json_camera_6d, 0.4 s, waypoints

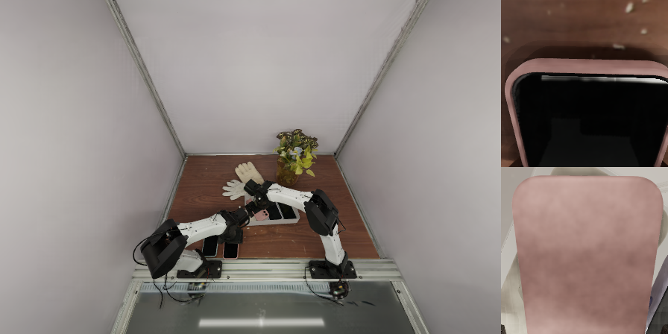R 44 236 914, -7 54 84, 85 -40 33, 94. L -98 376 834, -1 66 75, 100 1 1, 75. Camera 893, -1 -65 -76
{"right": {"position": [0.044, 0.236, 0.914], "rotation": [-0.515, -0.739, 0.434, 0.854, -0.403, 0.329], "gripper": 0.094}, "left": {"position": [-0.098, 0.376, 0.834], "rotation": [-0.002, -0.750, 0.662, 1.000, 0.005, 0.009], "gripper": 0.075}}

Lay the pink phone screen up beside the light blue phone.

{"right": {"position": [0.048, 0.245, 0.921], "rotation": [-0.517, -0.729, 0.448, 0.854, -0.407, 0.324], "gripper": 0.094}, "left": {"position": [-0.095, 0.377, 0.836], "rotation": [0.008, -0.756, 0.655, 1.000, 0.001, -0.010], "gripper": 0.056}}
